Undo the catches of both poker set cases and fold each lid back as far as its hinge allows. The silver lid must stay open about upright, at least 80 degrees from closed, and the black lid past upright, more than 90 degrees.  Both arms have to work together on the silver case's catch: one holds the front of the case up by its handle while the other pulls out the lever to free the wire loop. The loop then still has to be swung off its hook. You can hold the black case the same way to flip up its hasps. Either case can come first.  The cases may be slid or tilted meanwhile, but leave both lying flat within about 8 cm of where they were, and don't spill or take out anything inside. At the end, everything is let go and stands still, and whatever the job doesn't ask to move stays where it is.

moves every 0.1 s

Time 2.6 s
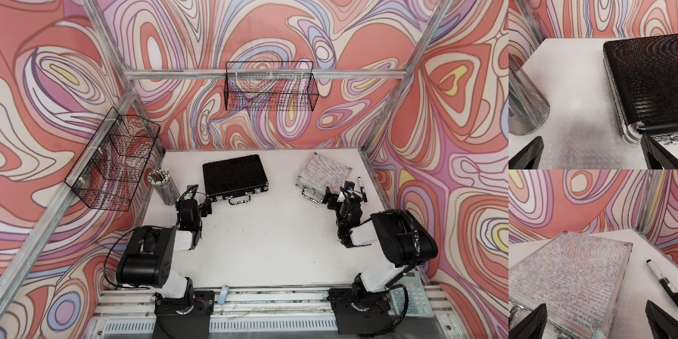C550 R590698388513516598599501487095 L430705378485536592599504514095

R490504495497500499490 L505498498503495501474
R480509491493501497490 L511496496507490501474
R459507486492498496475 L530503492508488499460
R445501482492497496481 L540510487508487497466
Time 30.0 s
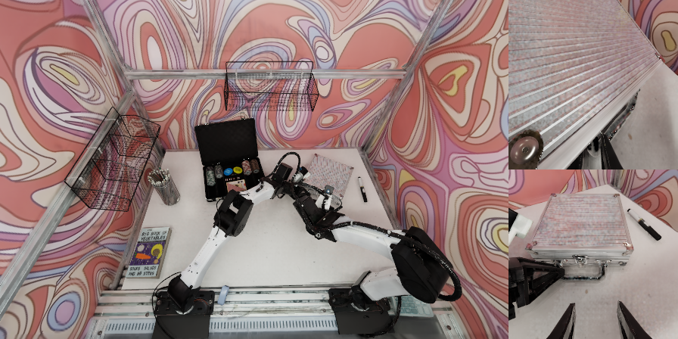C550 R569696368540546579589499455041 L563722396589545505531447421015

L500501498500501500485
L500504496501503501490
L499504496501502501490
L499504496501502501490
R499502500499500501500 L500500497502502501490
R497503500498499501500 L500496498503502500490
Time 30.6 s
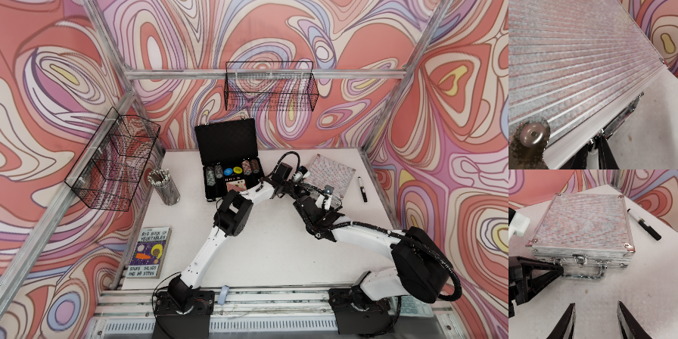C550 R569696368540546579589499455041 L563722396590544506532446422010

R497507510494499504500 L500491499503502500490
R497511521490499506500 L501485500504502499490
R497512533489499508500 L502479501505502499490
R498510540489500508500 L502473502506502498490
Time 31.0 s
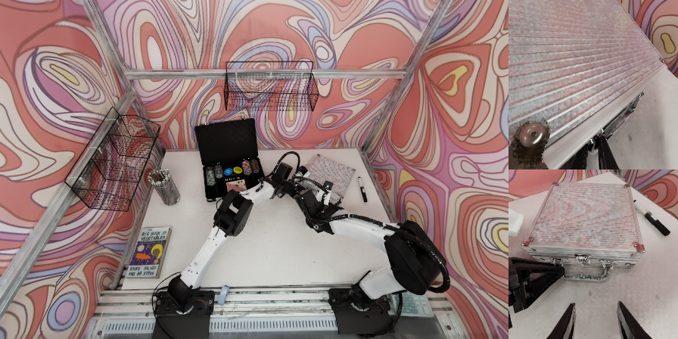C550 R569699373539554575589499454041 L563722396590544506532446422010

R498509539491499507500 L503468504507502498490
R498508538494499506500 L504464505508502497490
R501509530496498503500 L504462506509501497490
R503510525499499502500 L505460507509501496490
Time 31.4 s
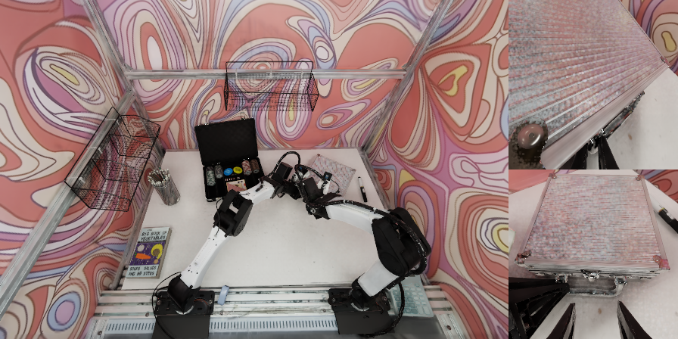C550 R570703383538561570588500453041 L563722396589545506532447421010

R504509519499499501500 L505460507509501495490
R504507516500499500500 L505460507508501495490
R501502513 L505460507508501495490
R499499512 L505460507508501495490
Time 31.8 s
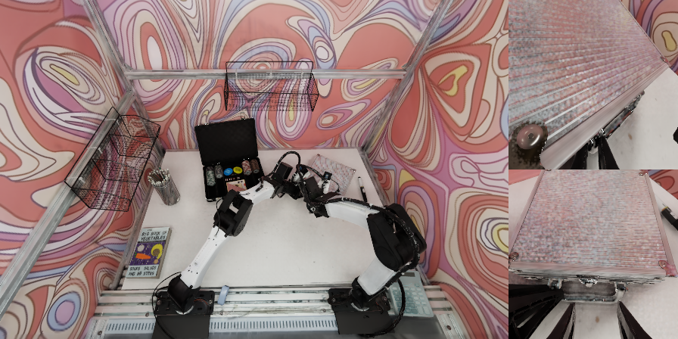C550 R572705384538562569588498453041 L563722396589545506532447421010

R498498511 L505460507508501495490
R498498510 L505460507508501495490
R499499510 L506461507508501495490
R499499510 L506462507508500494490
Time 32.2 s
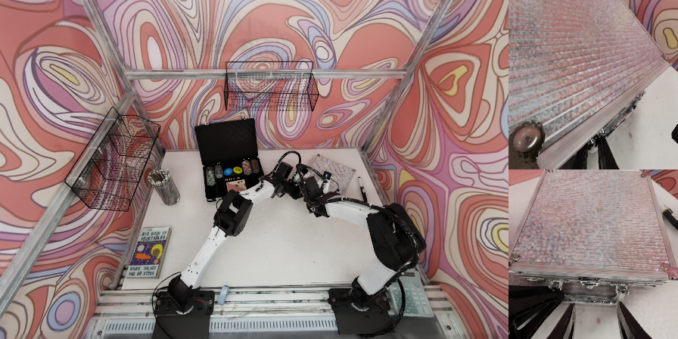C550 R572705385538561569589498454041 L563721396588547505532449420010

R499498508 L506463507507500493490
R499498506 L506463507507500493490
R499498503 L506464507506500493490
L506466507506500493490
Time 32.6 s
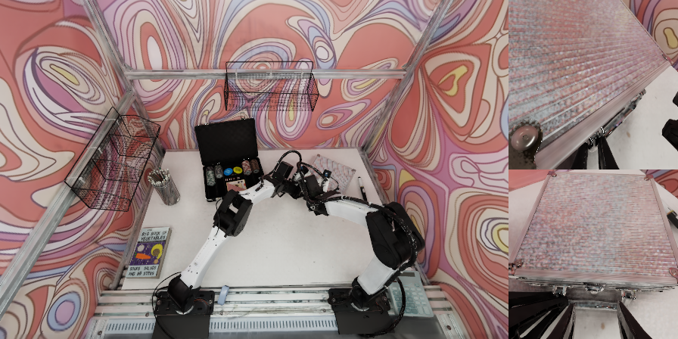C550 R571705387537561570589499454041 L562720396588547506533449420010

L506469507506500493490
L506474506505501493490
L505481505504501494490
L505488504503501495490
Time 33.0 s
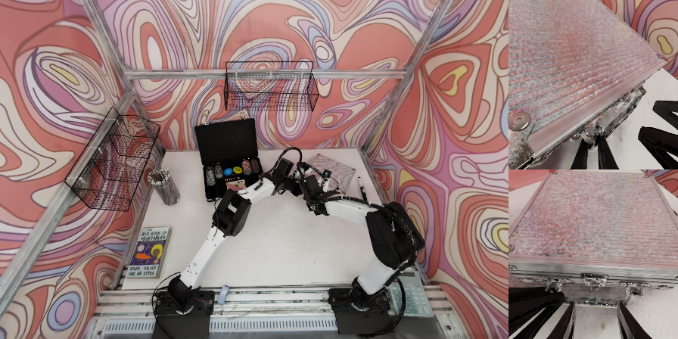C550 R571705387537561570589499454041 L563715397589545508532451419010

L504492503502501496491
L503493503502501496491
L503495502501501497491
L502497500
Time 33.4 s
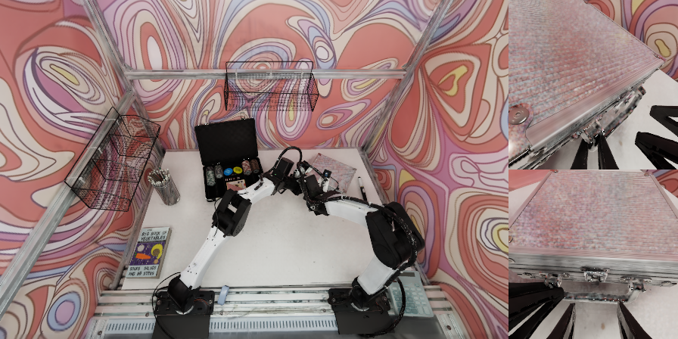C550 R571705387537561570589499454041 L564713399590542509530453417010

L502499499
L500503498
L500504497
L500506496497501500491
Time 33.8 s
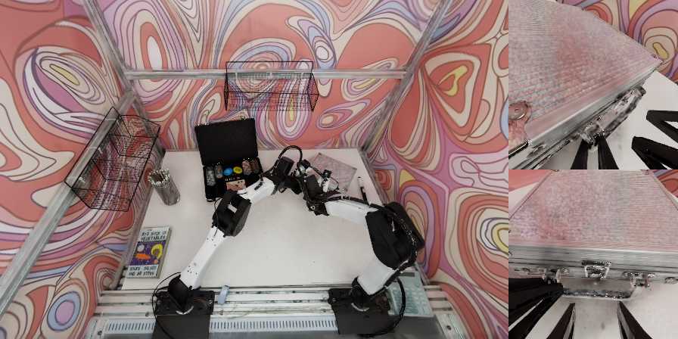C550 R571705387537561570589499454041 L565711399591541510530454416010

L499506496497501501491
L499507496497501501491
L499506496497501501491
L499506496497501501491
R503503504499503500500 L499506496497501501491
R507507508498505499500 L499506496497501501491
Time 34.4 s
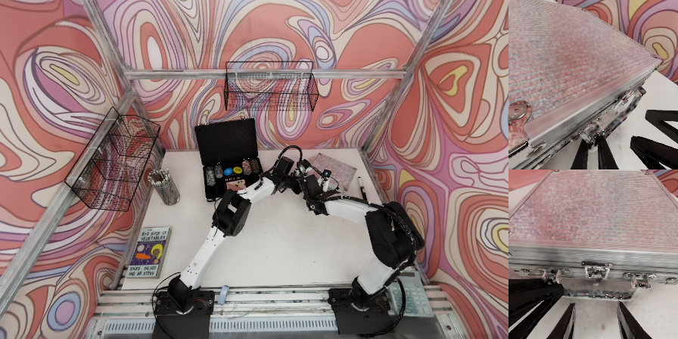C550 R571705388537561570589499454041 L565711399591541510530454416010

R508509511498506500500 L499506496
R508511510499506500500 L499506496
R506509507500504500500 L499506496
R505508506 L499506496
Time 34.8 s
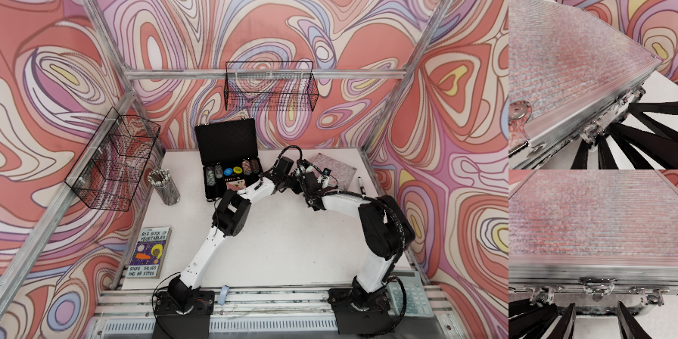C550 R574709391540563567586498450041 L565711399591540510529454416010

R504506504 L499506497
R503504503501502500500 L499506497
R501503501 L499505498
R501502500 L500505498
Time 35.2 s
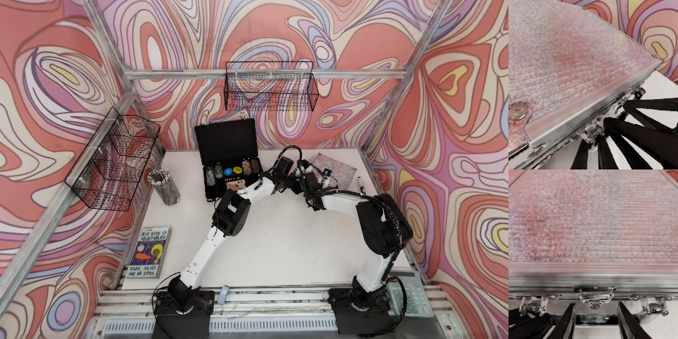C550 R574710392541563566586497449041 L564711399591541509529453417010

R501500500501501500495 L500504499
R501500500501501500495 L500504499
R501499501501501500490 L500503500
R501499500501501500490 L501502500
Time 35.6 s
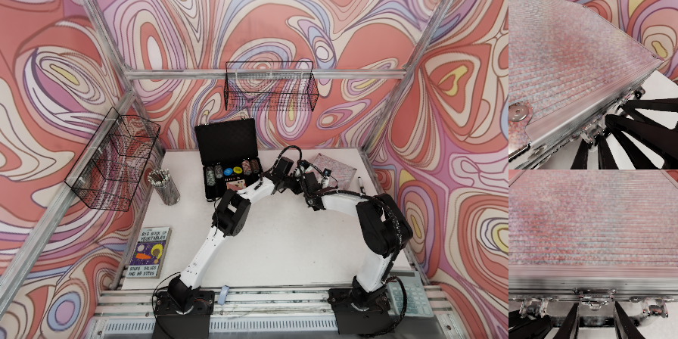C550 R574711392541563566586497449031 L564712398591541508529452417010

R501499500501501500490 L500502500
R501500500501501500490 L501502500
R501500500500501500490 L501502500
R501500500500500500490 L500502500
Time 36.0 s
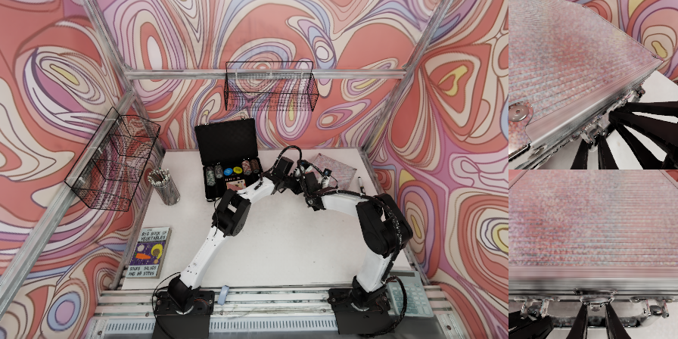C550 R574710392541563566586498448016 L564712398591541508529452417010

R501500500500500500491 L500502500
R501500500500500499493 L500502500
R500500500500500499495 L500502500
R501500500500500499495 L500502500
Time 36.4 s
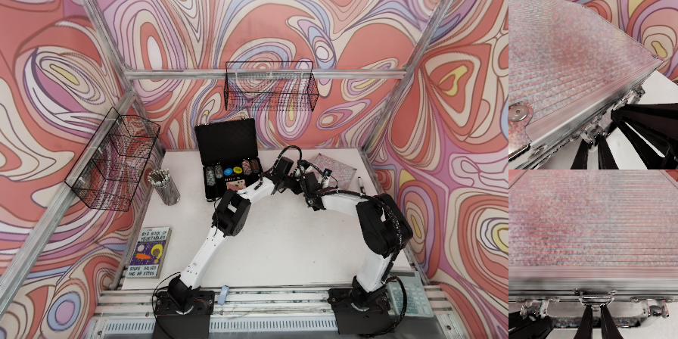C550 R574710392541563566586498448009 L564712398591541508529452417010

R501500500500500499495
R501500500500500499495 L500502500
R500500500500500500505 L500502500
hold
L500502500
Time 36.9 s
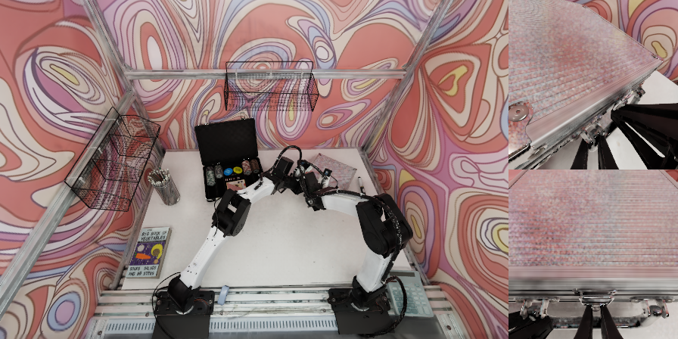C550 R574710392541563566586498448009 L564712398591541508529452417010

L500502500
L500502500
L500502500
L500502500
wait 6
R499508487487499504500
R498516473474498508500
R496514467464498514500
R494513461458499518500
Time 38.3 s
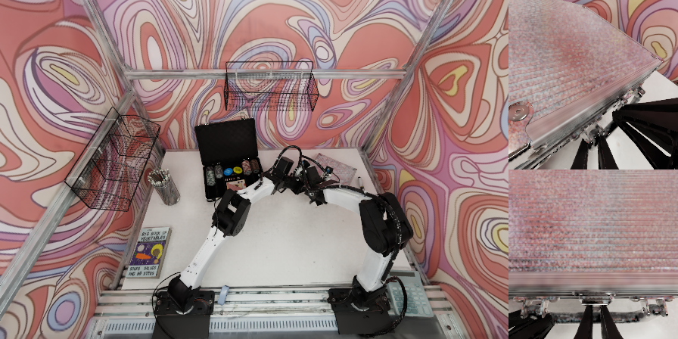C550 R574710391535575556585499448009 L564711399591541508529452417010

R493508461456499521500 L500502500
R491505461455500523500 L499504500
R492503467460500522500 L499505499
R492500473465500520500 L499504499
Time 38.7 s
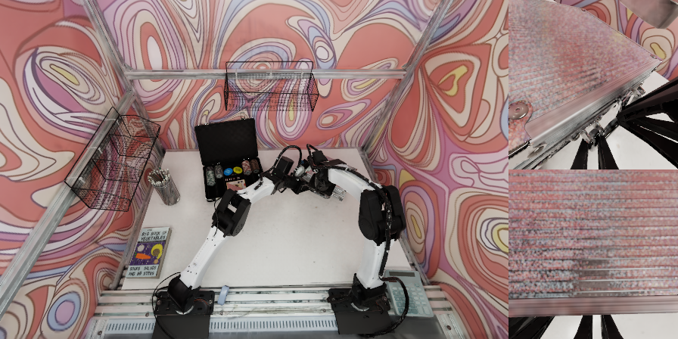C550 R573709390521592532585499447009 L565711399591540508529453417010

R494499482475499515500 L499504499
R496499490483499511500 L499504499
R497500493491499506500 L499504499
R497500497495499504500 L499504499
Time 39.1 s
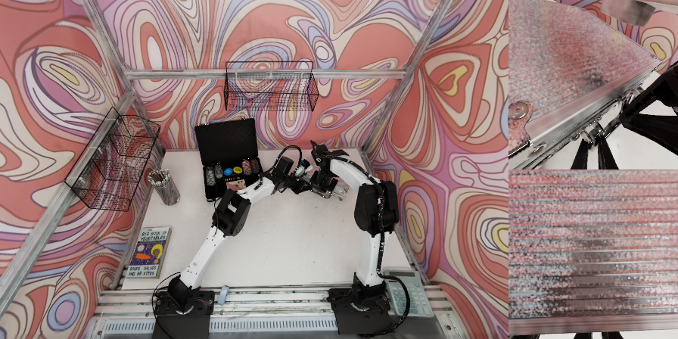C550 R572708389510598516584500446009 L565711399591540508529453417010

R498500497497499502532 L499504499
R498500497498499502532 L499503499
R498500497498499502520 L499503500
R498500496497499502500
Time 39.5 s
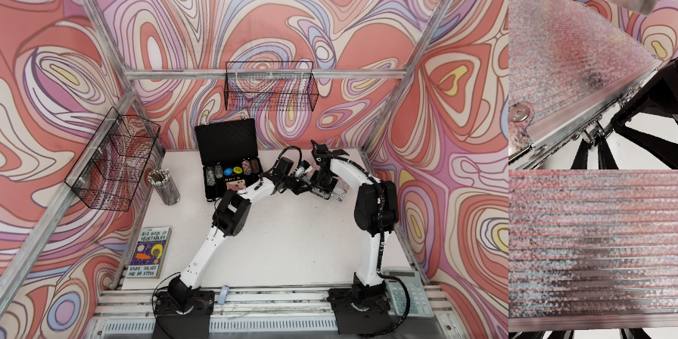C550 R573708390510598516584500446040 L564712398591541508529451418010

R497500494497499502500
R497500494497498502500 L500497501
R493498497504499499500 L500498501
R489495500510499497500 L499499500500500500491
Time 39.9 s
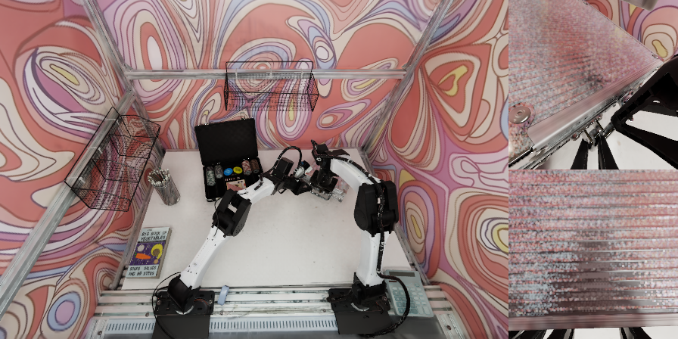C550 R573709390510598517584500446040 L564713398591542507529451418010

R488494498519500492500 L497506497496500503491
R487486499527501488500 L496512495493500505491
R487481499531502487500 L494519492489500507491
R490480501533504487500 L494522492487500508491
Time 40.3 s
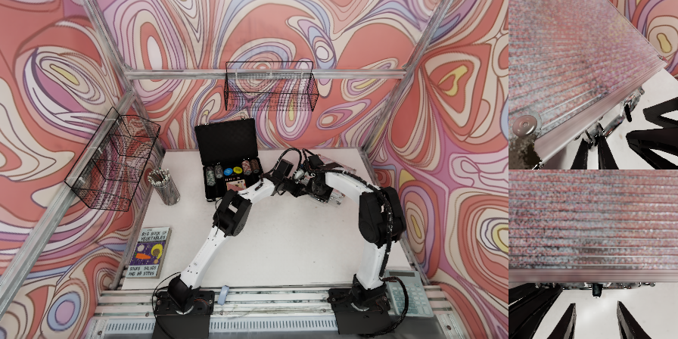C550 R569710385521592533586498449040 L563718396589546504532447421010

R493486500530504488500 L495518494488500507491
R495490496527505489500 L496516495488500506491
R496491496523504491500 L497513497491500505491
R496490496520503493500 L497511499493499504491
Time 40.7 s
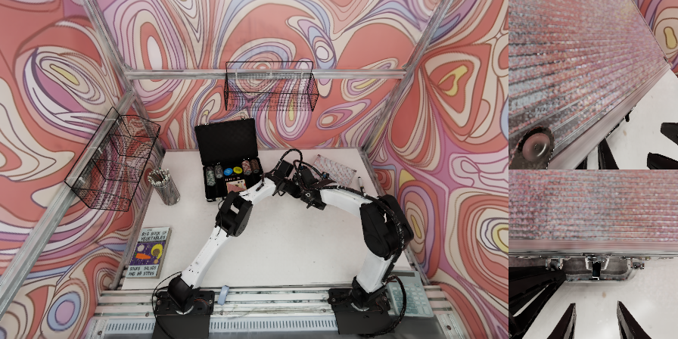C550 R567712381532581549586497449040 L563722395586550500534442426010

R497490497516503495500 L497507500495499502491
R497490496512502497500 L498505501497499501491
R498491497508502499500 L498505501497499501517
R499491497506502500500 L498505501497499501517
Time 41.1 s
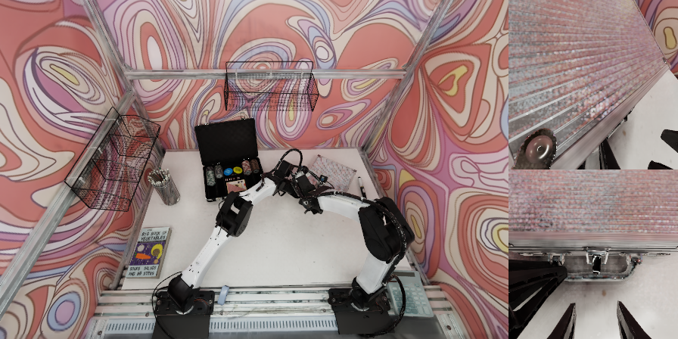C550 R566713380535576554586497449040 L563722394587550499533440427018

R500491498505502501500 L487498501497500501514
R500491498504501501500 L475495504499499503500
R499491498504501501500 L456483501498499504500
R499491498504501501500 L439471500497498506500
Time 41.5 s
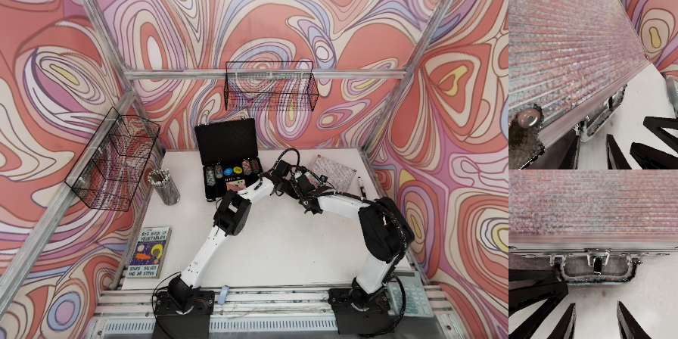C550 R567712380535576555586497449040 L559718391589546493528435429026

R499491498504501501500 L427462503498497508500
R499493498504501500500 L421462504498496510500
R500496499 L421473500496496512500
L423485494493497513500
